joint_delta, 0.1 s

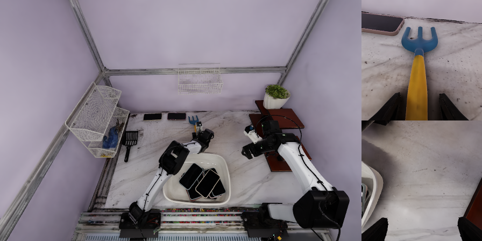R joints -1 76 67 -59 -10 -23, 297 -276 179, 37 17 -91, 42 -91 0, 88. L joints -41 148 106 3 -42 -30, 538 -18 13, 87 13 -48, 15 -99 1, 53. Camera -130 83 911, 66 2 -75, 0 -100 -2

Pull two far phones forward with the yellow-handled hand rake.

R500500500500500500501 L500504490493508499459
